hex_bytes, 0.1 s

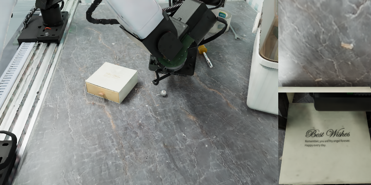R 85 358 545, 14 63 76, 98 2 -20, 28. L 108 364 624, -2 100 1, 97 2 -23, 79. Camera 388, 0 64 77, 100 1 0

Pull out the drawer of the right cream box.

8008008007ED7F37FAB228008008008008008002A1
